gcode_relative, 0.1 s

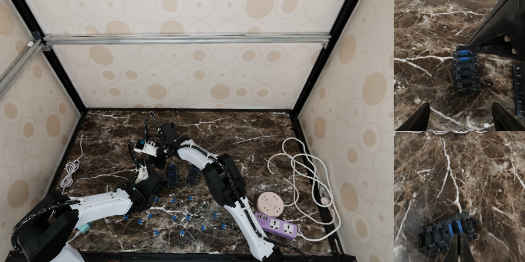R 415 137 66, 1 76 -65, 100 -5 -5, 4. L 318 140 69, 70 23 -68, 21 -97 -12, 75. Camera -100 -74 929, 62 -1 -79, -2 -100 -1

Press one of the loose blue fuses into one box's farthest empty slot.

T1 G91 G1 X-0.1 Y0.2 Z-0.5 A0.0 B0.0 C0.0 S0.1
T2 G91 G1 X4.3 Y1.3 Z-4.7 A0.4 B0.1 C-0.2 S76.2
